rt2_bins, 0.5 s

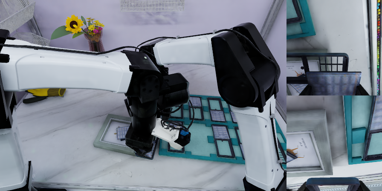R 223 -38 77, -35 7 -93, -25 -97 3, 53. L 132 -12 110, -1 1 -100, -97 25 1, 51. Camera -148 -32 558, 73 5 -68, 5 -100 -2

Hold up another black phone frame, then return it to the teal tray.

0 128 128 127 128 128 128 148 128 128 128 128 128 128 129
